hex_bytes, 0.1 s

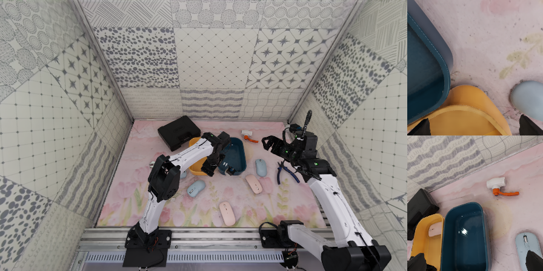R 320 610 450, -22 55 80, 88 47 -8, 93. L 60 785 414, 9 100 2, -56 7 -82, 83. Camera 883, 1 78 63, 100 -1 0

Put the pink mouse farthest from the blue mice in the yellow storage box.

80080080080080080000089385D80E7D1813896182
